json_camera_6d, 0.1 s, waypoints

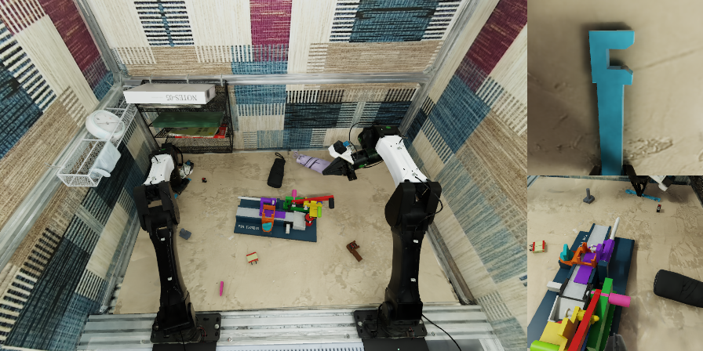R 218 -12 847, -88 35 32, -9 -78 62, 0. L -370 70 1043, -13 56 82, 90 41 -14, 12. Camera 863, -1 -63 -78
{"right": {"position": [0.218, -0.012, 0.847], "rotation": [-0.468, -0.515, -0.718, -0.086, -0.782, 0.618], "gripper": 0.000}, "left": {"position": [-0.370, 0.070, 1.043], "rotation": [0.410, -0.724, 0.556, 0.904, 0.406, -0.138], "gripper": 0.012}}

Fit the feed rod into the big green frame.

{"right": {"position": [0.218, -0.007, 0.843], "rotation": [-0.470, -0.546, -0.693, -0.080, -0.756, 0.650], "gripper": 0.000}, "left": {"position": [-0.370, 0.070, 1.043], "rotation": [0.407, -0.723, 0.558, 0.903, 0.409, -0.129], "gripper": 0.002}}
